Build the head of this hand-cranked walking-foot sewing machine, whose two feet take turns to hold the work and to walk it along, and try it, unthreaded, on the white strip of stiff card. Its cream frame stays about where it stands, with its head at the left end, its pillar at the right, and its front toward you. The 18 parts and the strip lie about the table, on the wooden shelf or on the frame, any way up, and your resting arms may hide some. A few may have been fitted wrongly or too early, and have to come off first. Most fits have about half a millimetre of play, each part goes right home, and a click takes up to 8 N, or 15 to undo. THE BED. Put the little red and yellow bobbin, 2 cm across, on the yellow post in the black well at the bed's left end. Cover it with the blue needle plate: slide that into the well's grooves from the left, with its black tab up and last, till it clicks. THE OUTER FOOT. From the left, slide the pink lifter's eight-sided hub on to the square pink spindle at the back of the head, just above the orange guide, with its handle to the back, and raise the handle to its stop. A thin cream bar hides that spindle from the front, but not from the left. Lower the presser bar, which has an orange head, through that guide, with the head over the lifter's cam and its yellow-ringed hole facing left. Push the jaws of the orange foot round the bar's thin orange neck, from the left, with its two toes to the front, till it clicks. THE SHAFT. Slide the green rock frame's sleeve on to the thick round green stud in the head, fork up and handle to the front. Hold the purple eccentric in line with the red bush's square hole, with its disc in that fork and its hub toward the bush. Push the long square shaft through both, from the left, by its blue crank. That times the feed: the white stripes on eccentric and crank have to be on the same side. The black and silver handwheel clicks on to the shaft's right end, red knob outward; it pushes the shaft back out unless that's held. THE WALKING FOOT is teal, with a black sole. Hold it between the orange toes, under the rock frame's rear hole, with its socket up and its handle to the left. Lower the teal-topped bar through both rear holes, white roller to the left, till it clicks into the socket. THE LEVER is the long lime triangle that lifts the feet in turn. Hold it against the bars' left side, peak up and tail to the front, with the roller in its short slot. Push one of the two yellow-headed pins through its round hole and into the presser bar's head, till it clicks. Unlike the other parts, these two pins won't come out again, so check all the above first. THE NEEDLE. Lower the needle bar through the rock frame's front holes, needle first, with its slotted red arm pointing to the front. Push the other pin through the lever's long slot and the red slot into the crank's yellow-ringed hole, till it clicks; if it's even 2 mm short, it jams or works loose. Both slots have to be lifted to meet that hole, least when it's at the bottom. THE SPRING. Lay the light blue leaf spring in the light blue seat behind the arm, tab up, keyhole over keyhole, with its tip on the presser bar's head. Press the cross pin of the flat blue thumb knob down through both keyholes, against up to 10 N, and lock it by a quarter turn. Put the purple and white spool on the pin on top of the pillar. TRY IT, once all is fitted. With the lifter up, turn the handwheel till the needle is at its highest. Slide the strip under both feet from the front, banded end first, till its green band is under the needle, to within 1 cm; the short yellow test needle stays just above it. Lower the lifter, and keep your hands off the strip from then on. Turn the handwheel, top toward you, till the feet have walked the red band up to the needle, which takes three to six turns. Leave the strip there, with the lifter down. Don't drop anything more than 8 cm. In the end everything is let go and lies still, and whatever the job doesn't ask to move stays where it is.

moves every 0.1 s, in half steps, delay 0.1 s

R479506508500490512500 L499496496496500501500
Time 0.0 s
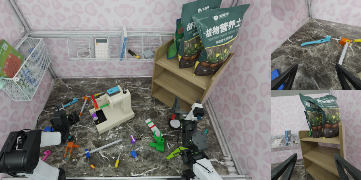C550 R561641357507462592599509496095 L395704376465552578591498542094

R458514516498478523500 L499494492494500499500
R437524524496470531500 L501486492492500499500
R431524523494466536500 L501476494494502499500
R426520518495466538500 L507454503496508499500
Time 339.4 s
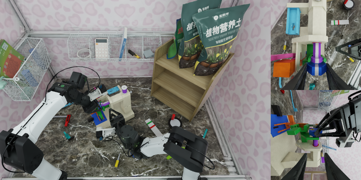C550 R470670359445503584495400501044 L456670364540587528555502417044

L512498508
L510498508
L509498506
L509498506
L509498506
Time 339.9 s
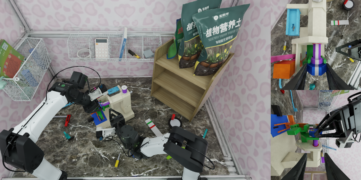C550 R470670359445503584495400501044 L457670365540587528555502416044

L507498505
L507498505
L505498505
L505498505
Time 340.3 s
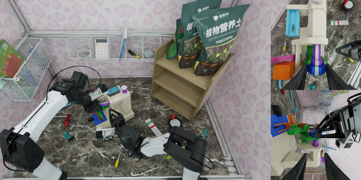C550 R470670359445503584495400501044 L457670365540587528555501416044

L505498503
R526502509492508512540 L505498503
R553506521484516523540 L505498503
R578510528479524532531 L505498503
R594508534477528539511 L505498503
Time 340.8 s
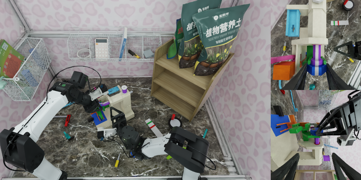C550 R473671359447505585500400505086 L457670365540587528555501416044

R600510534477532543506 L505498503
R599512529477530543500 L505498503
R596516525480530544500 L505498503
R593520521480530544500 L505498503
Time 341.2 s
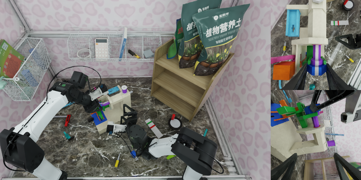C550 R486674362457506590516402514094 L457670365540587528555501416044

R591524520480530544500 L505498503
R591526518480530544500 L505498503
R590530514480530544500 L505498503
R588534512480530544500 L505498503
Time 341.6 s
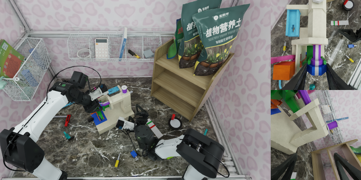C550 R501679364470508595540411521094 L457670365540587528555501416044

R585544509477530543500 L505498503
R585550509477530539500 L505498503
R587552506474532537500 L505498503
R588554502474532537500 L505498503
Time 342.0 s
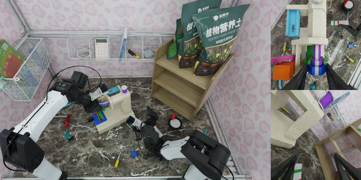C550 R514685365481513597561424522094 L457670365540587528555501416044

R589554498476534537500 L505498503
R589556496476534535500 L505498503
R588556494476536533500 L505498503
R590552492478536533500 L505498503
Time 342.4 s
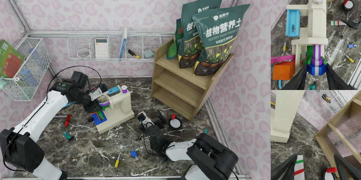C550 R526691364492520598577439519094 L457670365540587528555501416044

R587552486478536533500 L505498503
R586554482478538533500 L505498503
R582552479478538533500 L505498503
R581552477479538532500 L505498503
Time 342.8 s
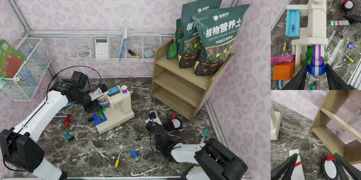C550 R538697363504528596590456509094 L457670365540587528555501416044

R578554473479538532500 L505498503
R576554470479538532500 L505498503
R568552469481536532500 L505498503
R560548471483534530500 L505498503
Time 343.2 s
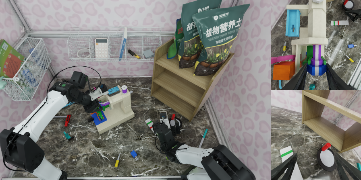C550 R548701359515535592596474494094 L457670365540587528555501416044

R546546473484526523500 L505498503
R538542475485522519500 L505498503
R533538478487520517500 L505498503
R531532480486518515500 L505498503
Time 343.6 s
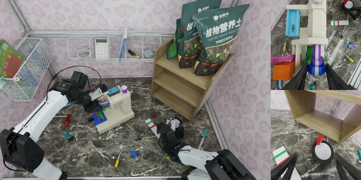C550 R554705356521541589598487482094 L457670365540587528555501416044

R529530480488516512500 L505498503
R523526483489512508500 L505498503
R523524483489512508500 L505498503
R526524485491514508500 L505498503
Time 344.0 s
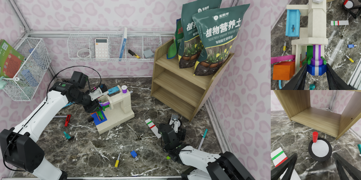C550 R556707355524544586597495476094 L457670365540587528555501416044

R528522485491516508500 L505498503
R522522486491512504500 L505498503
R518518489492508501500 L505498503
R517516491491506498500 L505498503
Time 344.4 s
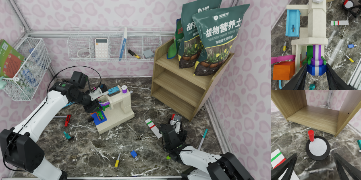C550 R558709354526546585596500471094 L457670365540587528555501416044

R515514491493504497500 L505498503
R513514492491502498500 L505498503
R513514492491502496500 L505498503
R509512492493502497500 L505498503
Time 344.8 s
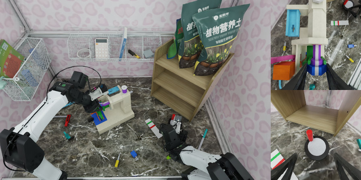C550 R559709353527547584595500469094 L457670365540587528555501416044

R505508495 L505498503
R504506497 L505498503
R502504498 L505498503
L505498503
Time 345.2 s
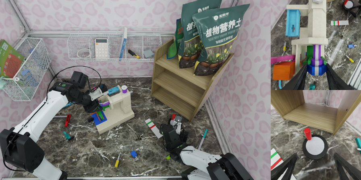C550 R560710353528549583595498469094 L457670365540587528555501416044

L505498503
L505498503
L505498503
R496498523505494503500 L505498503
R493498540509490504500 L505498503
R492494542511490506500 L505498503
R490492543513490504500 L505498503
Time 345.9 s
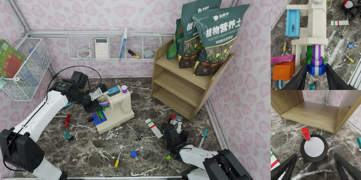C550 R561713354528550582595498469094 L457670365540587528555501416044

R493490542513492504500 L505498503
R499496539510494500500 L505498503
R498490531510494500500 L505498503
R495486527510496500500 L505498503
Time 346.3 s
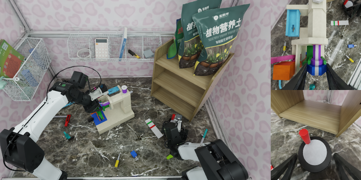C550 R562715358526550582595499470094 L457670365540587528555501416044

R496488525508498501500 L505498503
R502494522 L505498503
R504496522504500499500 L505498503
R502494524504498499500 L505498503
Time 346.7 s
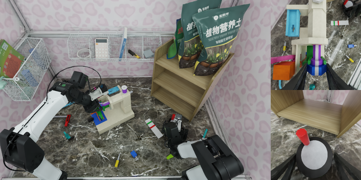C550 R563717359527550582595498470094 L457670365540587528555501416044

R500492522 L505498503
R496486523506498499500 L505498503
R494482521508498501500 L505498503
R494480521508498501500 L505498503
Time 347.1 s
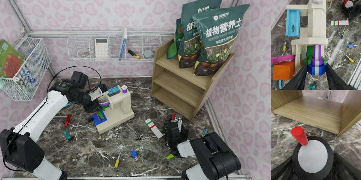C550 R564719359527552581595497470094 L457670365540587528555501416044

R494480521508498501500 L505498503
R494480521508498501500 L505498503
R494480521508498501500 L505498503
R493482520508498501500 L505498503
R496488511 L505498503
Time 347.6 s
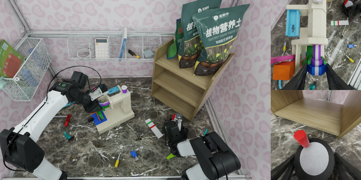C550 R563717361527550582595498470094 L457670365540587528555501416044

R499494504 L505498503
L505498503
L505498503
L505498503
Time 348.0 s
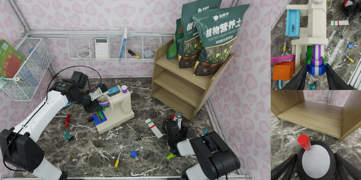C550 R563716362526549583596498471094 L457670365540587528555501416044

L505498503
L505498503
L505498503
L505498503
L505498503
L505498503
L505498503
L505498503
L505498503
L505498503
R502500500500500500460 L505498503
R502500500500500500460 L505498503
R502500500500500500460 L505498503
R500500500500500500460 L505498503
